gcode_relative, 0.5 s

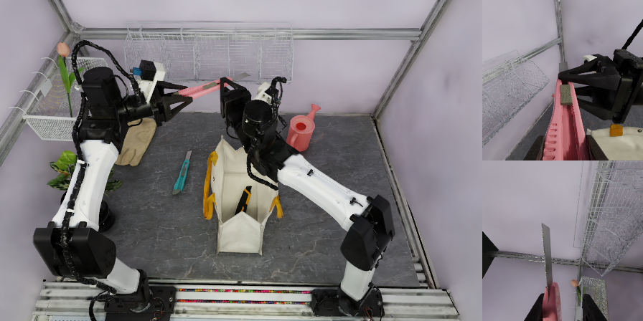R 446 58 435, 90 42 12, 12 3 -99, 31. L 407 154 439, 42 -91 -7, -91 -41 -10, 34. Camera -106 6 921, 55 1 -83, 2 -100 0

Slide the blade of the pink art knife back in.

T1 G91 G1 X-13.5 Y33.1 Z-1.3 A0.1 B-0.1 C-0.9 S30.3
T2 G91 G1 X0.8 Y2.1 Z1.8 A0.1 B-0.7 C0.1 S0.0
